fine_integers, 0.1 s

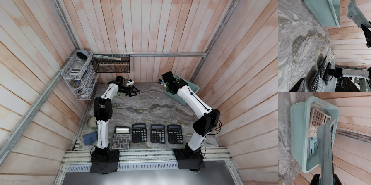R 439 -236 286, 64 -47 -61, 52 -31 79, 16. L 448 67 194, -5 -94 -32, -19 -31 93, 54. Camera -120 66 893, 63 -2 -78, -3 -100 0
43922,-23587,28644,19929,10824,4853,1644,44803,6743,19415,18891,-2139,829,5400

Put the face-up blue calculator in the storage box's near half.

46598,-30179,28142,21070,8042,2839,0,44902,6971,19334,18941,-2053,858,5436
